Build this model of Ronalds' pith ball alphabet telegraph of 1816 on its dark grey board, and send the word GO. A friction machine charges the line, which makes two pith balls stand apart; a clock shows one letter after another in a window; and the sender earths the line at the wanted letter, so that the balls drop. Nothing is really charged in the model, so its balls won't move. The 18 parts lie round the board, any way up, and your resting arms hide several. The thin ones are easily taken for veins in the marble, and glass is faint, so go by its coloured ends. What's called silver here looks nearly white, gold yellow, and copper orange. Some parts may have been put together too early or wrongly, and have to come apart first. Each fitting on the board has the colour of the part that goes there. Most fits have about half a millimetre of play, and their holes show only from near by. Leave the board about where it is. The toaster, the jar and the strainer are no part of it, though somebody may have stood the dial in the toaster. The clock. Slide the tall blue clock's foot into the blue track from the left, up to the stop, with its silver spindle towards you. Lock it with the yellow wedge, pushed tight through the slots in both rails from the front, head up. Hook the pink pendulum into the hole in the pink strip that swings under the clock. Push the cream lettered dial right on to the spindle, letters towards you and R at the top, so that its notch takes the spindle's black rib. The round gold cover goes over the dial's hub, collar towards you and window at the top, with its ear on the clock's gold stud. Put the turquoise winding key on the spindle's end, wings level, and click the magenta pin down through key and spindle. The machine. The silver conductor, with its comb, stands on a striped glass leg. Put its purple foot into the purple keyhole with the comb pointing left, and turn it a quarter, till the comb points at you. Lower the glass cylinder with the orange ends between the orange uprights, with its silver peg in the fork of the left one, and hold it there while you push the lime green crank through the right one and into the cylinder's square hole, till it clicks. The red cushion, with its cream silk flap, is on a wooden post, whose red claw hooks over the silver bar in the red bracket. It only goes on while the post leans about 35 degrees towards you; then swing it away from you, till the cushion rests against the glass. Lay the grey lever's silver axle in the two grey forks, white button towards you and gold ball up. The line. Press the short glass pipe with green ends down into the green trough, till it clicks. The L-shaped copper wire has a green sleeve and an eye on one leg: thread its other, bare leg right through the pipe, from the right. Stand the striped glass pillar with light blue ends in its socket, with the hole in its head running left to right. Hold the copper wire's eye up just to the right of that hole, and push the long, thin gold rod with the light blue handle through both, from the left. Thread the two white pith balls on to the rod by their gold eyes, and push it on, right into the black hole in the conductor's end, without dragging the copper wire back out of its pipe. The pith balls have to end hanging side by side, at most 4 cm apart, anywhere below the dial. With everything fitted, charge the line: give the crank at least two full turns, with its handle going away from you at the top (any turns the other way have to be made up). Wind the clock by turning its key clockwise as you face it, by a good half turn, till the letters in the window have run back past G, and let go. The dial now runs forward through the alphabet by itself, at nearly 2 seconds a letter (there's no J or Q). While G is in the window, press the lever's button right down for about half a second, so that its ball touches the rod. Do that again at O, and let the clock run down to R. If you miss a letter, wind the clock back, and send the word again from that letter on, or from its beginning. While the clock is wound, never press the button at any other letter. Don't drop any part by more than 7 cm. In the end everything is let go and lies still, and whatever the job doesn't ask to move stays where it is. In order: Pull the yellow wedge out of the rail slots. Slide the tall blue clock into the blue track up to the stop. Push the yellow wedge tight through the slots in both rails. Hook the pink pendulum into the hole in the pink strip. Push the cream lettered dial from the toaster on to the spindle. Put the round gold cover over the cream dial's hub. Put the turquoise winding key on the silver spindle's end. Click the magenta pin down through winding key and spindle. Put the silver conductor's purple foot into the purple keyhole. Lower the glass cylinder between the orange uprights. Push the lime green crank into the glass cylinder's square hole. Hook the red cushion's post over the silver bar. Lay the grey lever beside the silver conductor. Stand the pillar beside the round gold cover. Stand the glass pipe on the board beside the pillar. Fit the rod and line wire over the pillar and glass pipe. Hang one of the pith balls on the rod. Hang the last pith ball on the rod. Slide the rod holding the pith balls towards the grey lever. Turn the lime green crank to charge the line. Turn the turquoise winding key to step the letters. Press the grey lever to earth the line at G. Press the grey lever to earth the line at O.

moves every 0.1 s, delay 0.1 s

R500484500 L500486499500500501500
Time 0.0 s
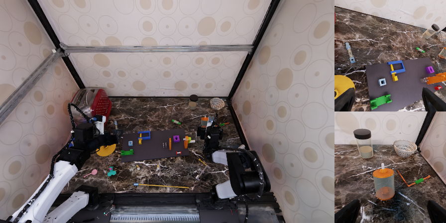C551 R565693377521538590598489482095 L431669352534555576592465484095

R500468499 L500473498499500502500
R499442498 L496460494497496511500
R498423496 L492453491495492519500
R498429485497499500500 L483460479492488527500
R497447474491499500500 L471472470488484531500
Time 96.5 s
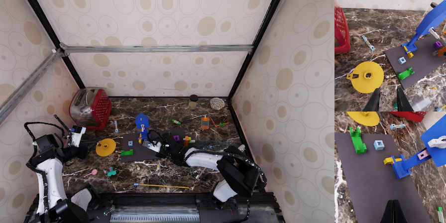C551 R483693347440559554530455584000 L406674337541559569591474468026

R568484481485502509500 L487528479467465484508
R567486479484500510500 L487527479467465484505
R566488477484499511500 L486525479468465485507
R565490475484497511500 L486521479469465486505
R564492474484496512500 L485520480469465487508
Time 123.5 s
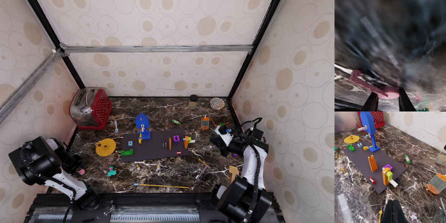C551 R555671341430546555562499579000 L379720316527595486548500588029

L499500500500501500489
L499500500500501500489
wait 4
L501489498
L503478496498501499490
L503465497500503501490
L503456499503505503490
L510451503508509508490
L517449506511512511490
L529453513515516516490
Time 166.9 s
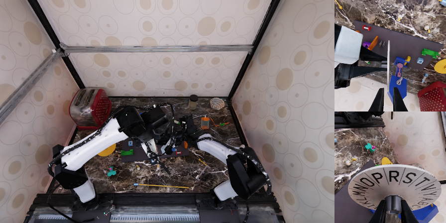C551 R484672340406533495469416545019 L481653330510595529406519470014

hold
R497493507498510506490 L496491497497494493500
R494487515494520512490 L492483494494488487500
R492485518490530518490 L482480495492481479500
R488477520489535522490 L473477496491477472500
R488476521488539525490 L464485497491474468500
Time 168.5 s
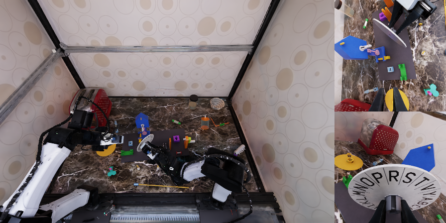C551 R471683342438515577568461562019 L438660334553577536501542409014

R502506519483544519490 L470508510497478466500
R502509523484541516490 L469508510497478467500
R502509525484539514490 L468507510498477467500
R500504530488531512490 L468506510498477468500
R498500532491525510490 L467506510497476469500
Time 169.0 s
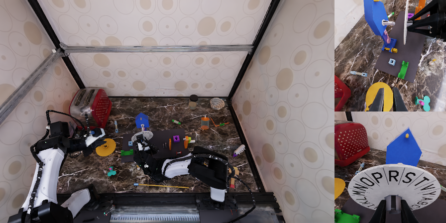C551 R465682350474523594595492529019 L420668338560561552550522416014

R504503522495517504490 L475503508498480473500
R508504514497511501490 L483502505500483478500
R509504504499507498490 L494498502502490485500
R506501503501505498490 L500495502504496491500
R504499502502504498490 L503492502505499495500
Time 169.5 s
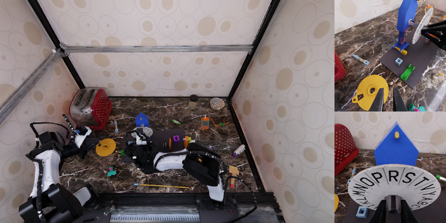C551 R464683355486529595599501515019 L410672340558551564574500433014

R503497503502504499490 L504493501506500496500
R502497502502503499490 L504493500506501497500
R501497502 L504494500505501497500
R500497501 L503495500504501498500
R499498501 L501498500503501499500
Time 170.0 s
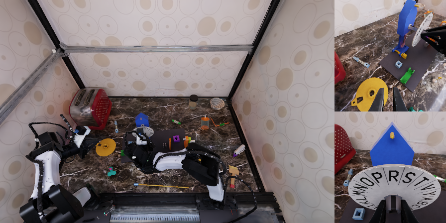C551 R465683356489527596599499511019 L411671340559547565574499433014

L501499500
hold
hold
hold
hold
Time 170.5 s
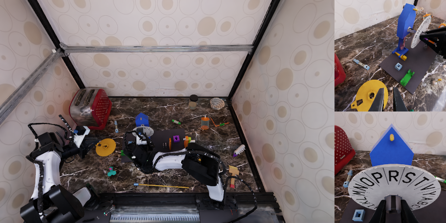C551 R465683356490527596599500511019 L411670340560545566574499433014

R498500502499499501490
R497500503498498502490
R497500503
R497501502
R498502501
R497502500
R497502500
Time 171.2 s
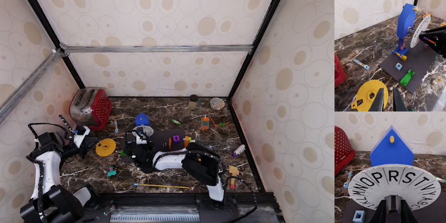C551 R465682357489527596599500511019 L411670340560545566574500433014

R497502500
R498501500
hold
hold
hold
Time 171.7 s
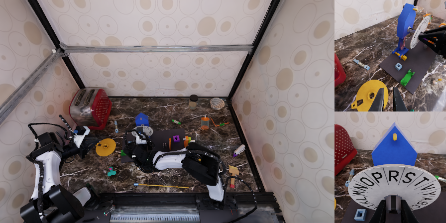C551 R464683357488528595599500513019 L411670340560545566574500433014

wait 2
R501498501
R502497501
R502497500
R501497500
R501497499
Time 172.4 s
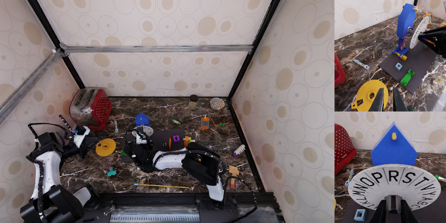C551 R465683357488529595599501513019 L411670340560545566574500433014

R501497499
R501497499
R501497499
R501497499
R501497499
R501497499
R501497499
R500498500
R500499500
hold
hold
R500501500
R500502500
R500502500
R500502500
R501502500
R500502500
R500502500
R500502500
R500502500
R500502500
R500502500
R500502500
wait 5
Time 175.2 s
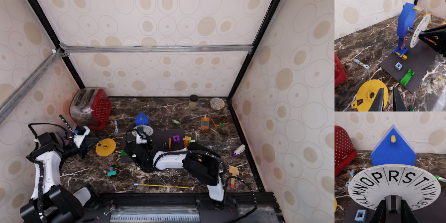C551 R465682357487528595599502513019 L411670340560545566574500433014

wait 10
R500502503
R500502506
R499501507
R499499509
R497498510
R497498511
R497499512
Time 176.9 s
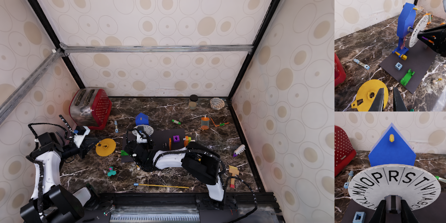C551 R465683359488528595599502512019 L411670340560545566574500433014

R497499513
R497499512
R497499512
R497498513
R497498512
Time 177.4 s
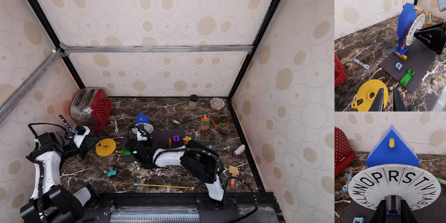C551 R464683362488528595599502512019 L411670340560545566574500433014

R497498512
R497498512
R497499513
R497499514
R498499513
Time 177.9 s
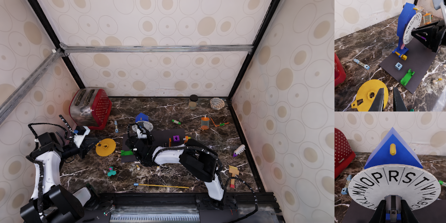C551 R464683365488528595599502512019 L411670340560545566574500433014

R498499512
R498499509
R498500507
R498500506
R498499505
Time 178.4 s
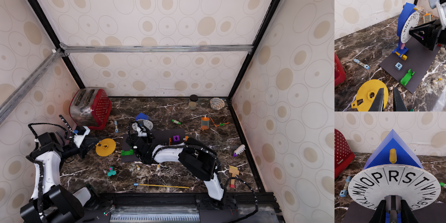C551 R464683367488528595599502512019 L411670340560545566574500433014

R498499505
R499499504
R499499503
R499500503
R499500503
R500500500
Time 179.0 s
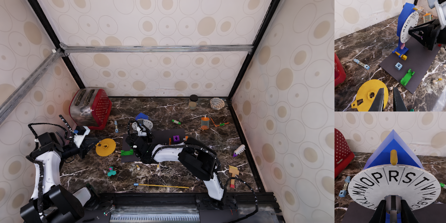C551 R463683368488528595599501512019 L411670340560545566574500433014

hold
R500500499
R501500498
R501499498
R501499497
R502499496
R502499495
R502499495
R502499495500500500514
R502499495500500500510
R502499495500500500507
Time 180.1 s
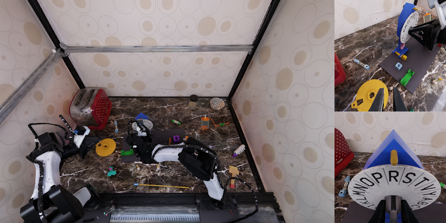C551 R463683368488528595599501512025 L411670340560545566574500433014

R502499496
R502498496
R502497497
R502495498
R502492491
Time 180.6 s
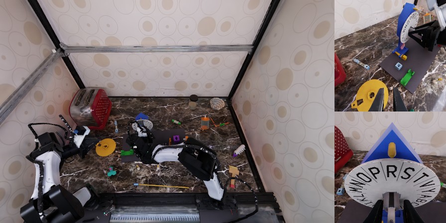C551 R464684367488529595599499512029 L411670340560545566574500433014

R501489485
R501488481
R500491484
R503494487
R504497490
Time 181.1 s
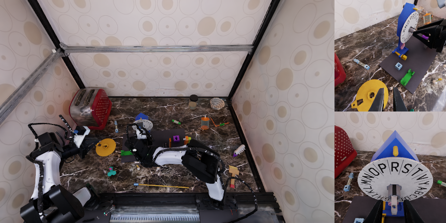C551 R464681362486529595599501514029 L411670340560545566574500433014

R505497490
R503495490
R503494490
R503494490
R504495492
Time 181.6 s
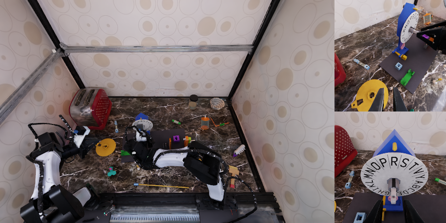C551 R464681359487529595599500514029 L411670340560545566574500433014

R503496495
R503497498
R502498498
R502497498
R502497498
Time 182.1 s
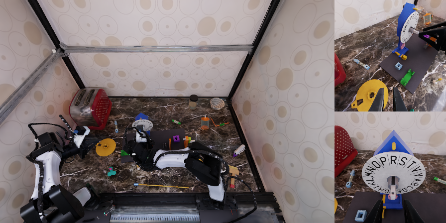C551 R465680357487529595599500513029 L411670340560545566574500433014

R502498499
R501498499
hold
hold
hold
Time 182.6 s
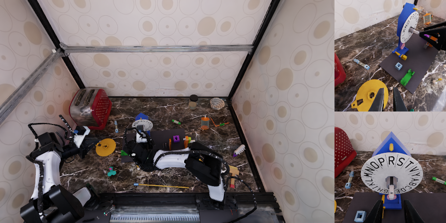C551 R465680357489528595599500512029 L411670340560545566574500433014

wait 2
R504497491499497500500 L495508502492495504509
R508495481499494499500 L491515505484490508509
R522492474498489499500 L487523510476486513514
R532490473497484498500 L482526515472483517509
R546493476496480497500 L478527518470481519513
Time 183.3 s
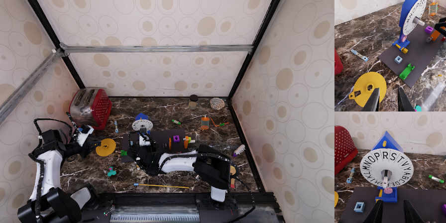C551 R472678351484530594599499517029 L411674341553559560577495437029

R551494480495476497500 L475529519469479520508
R555498484494474496500 L474528518469479521512
R555501486494472495500 L475527517470479521508
R552505486494470493500 L476529516470479522511
R549509484493468492500 L477532514470479522507
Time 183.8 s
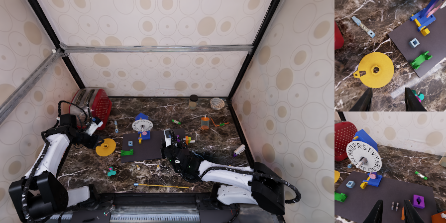C551 R500673344465534587593501537029 L407684348529588538587492452048

R542511483494468492500 L478540514471480521500
R535512481494468493500 L479546515472481520500
R528514479494468493500 L484548509477486516500
R524513479494468494500 L489546505482490513500
R522511479494468495500 L492528501490494509500
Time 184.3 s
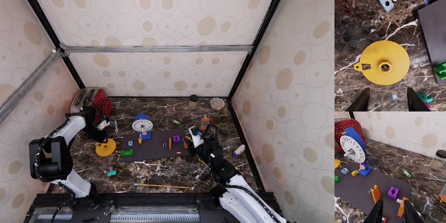C551 R527670345452536580585498552029 L404701355506600505595496468053

R522505479495468497500 L493513503497496507500
R522494480499470500500 L493503504500497505500
R521490482501471501500 L494501504501497504500
R517490482501473502500 L495501503501498503500
R515489483501475503500 L495501503501498503500
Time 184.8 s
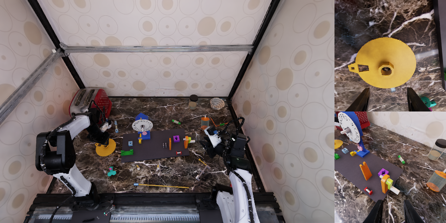C551 R547674343444547568576497565029 L403706354502600499596498472053

R515488488502479504500 L496501503
R516487493502484505500 L497501502
R506487494503487506500
R497487494504490506500
R491488494504493507500
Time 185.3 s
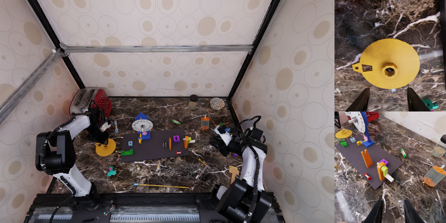C551 R557674342436552556565498576029 L402706355500600500596501473053

R492489497503495508500
R493488500503497508500
R494488501503498508500
R495490501502498507500
R497492501501499506500
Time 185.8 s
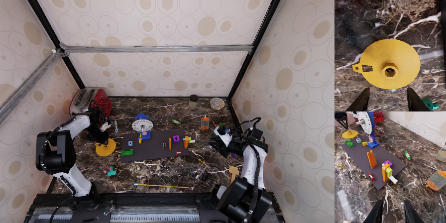C551 R556672341432549554561498579029 L402707355499600500596501473053

R498495501501500504500
R499498500
hold
hold
hold
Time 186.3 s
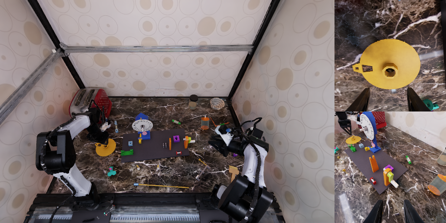C551 R555671341429545554561500580029 L402707355499600500596501473053

hold
L501508500
R501502500 L501516500
R501502500 L501522500
R501502500 L501525497
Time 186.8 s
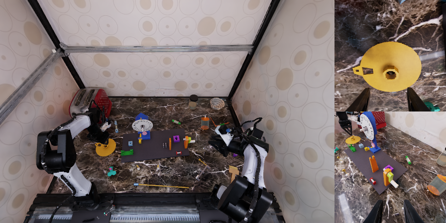C551 R555670341429545555561499579029 L402708356499600501596501473053

R500502500 L501523496
R500502500 L501516497
L501513497
L501512496
L501514495
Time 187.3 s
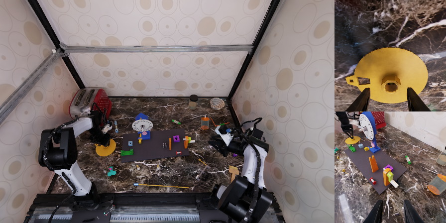C551 R555671341429545555561500579029 L402714357499600501596501473053

L501515494
L501515494
L501512494
L501509494
L501507494
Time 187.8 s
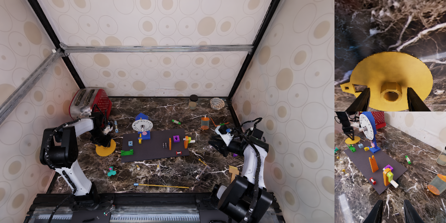C551 R555671341429545555561500579029 L402717357499600502596501473053

L501506493
L501506492
L502505493
L501502497
hold
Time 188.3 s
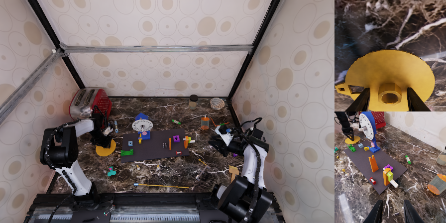C551 R555671341430545555561500579029 L402719355499600500596501473053

hold
hold
L500500500500501500464
L500500500500501500464
L500500500500500500481
L500500500500500500488
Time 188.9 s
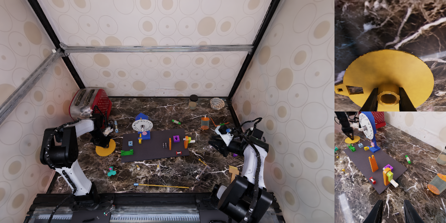C551 R555671341430545555561500579029 L402719355499600500596501473029

L500500500500501500488
L500500500500500500488
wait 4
L500489498500501500490
L499478496499502501490
L500467497504507505490
L500456500509513509490
L506451498517521514490
L509455492519525518490
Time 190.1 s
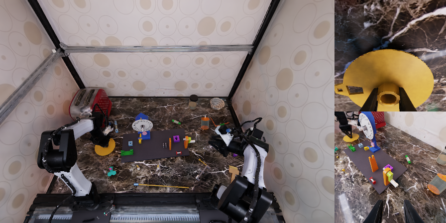C551 R555671341430545555561500579029 L403712355495600504594506466029

L514464484520527520490
L515468486522527522490
L517470489525526523490
L519470492527524523490
L521470495529522523490
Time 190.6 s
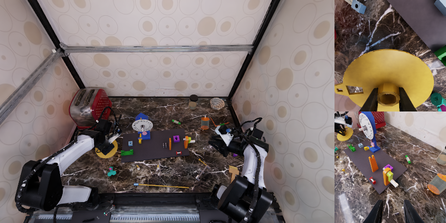C551 R555671341430545555561500579029 L413701345480593532570536439029

L523470496531520522490
L527469498534518521490
L530468500536516520490
L536466504539513518490
L541464506541511515490
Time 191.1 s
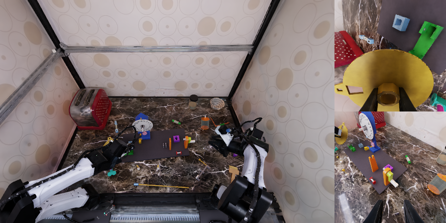C551 R555671341430545555561500579029 L428696338478570568530571437029

L545463509541509510490
L549463511540507507490
L545464515536504503490
L542465517532502500490
L535465518528500497490
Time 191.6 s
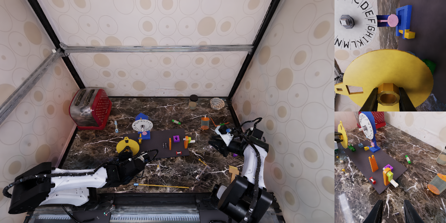C551 R555671341430545555561500579029 L447692339486535593500593465029

L532464518524500495490
L528465519522499493490
L526465521520499492490
L525468525518499492490
L525468529517499492490
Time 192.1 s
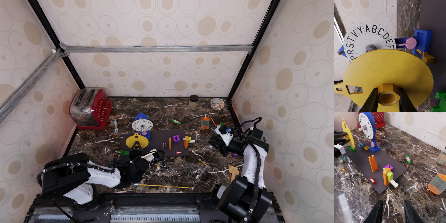C551 R555671341430545555561500579029 L459689345490514598493599485029

L519470535515498491490
L515474537513498490490
L508477526510499491490
L506479514507501491490
L506481506506502492490
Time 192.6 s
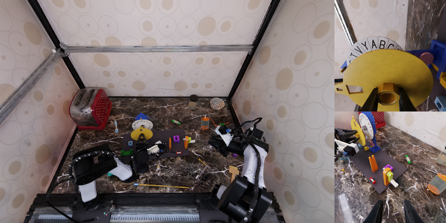C551 R555671341430545555561500579029 L464687356486504599493600495029

L505483504505502492490
L504483504505501492490
L503485504504501493490
L503486504504500494490
L501489503503500495490
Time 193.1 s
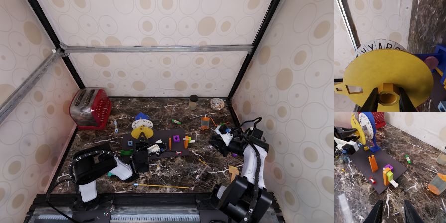C551 R555671341430545555561500579029 L465685357488502599496600498029

L501492501502500497490
L500496500
L500498500
hold
hold
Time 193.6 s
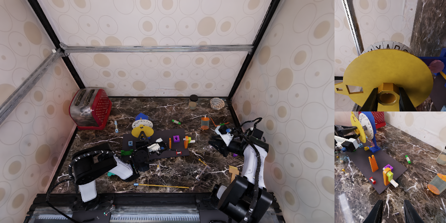C551 R555671341430545555561500579029 L465682358488500599500600500029

hold
L499500503
L499500506
L499500506
L500501506
L501502507
L501503506
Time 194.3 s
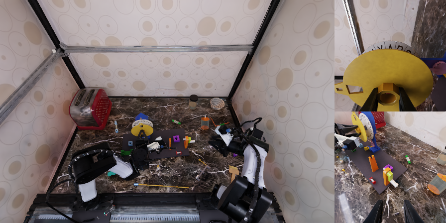C551 R555671341430545555561500579029 L465682360487500599501600500029

L501504507
L501506507
L501506506
L500507507
L499508508
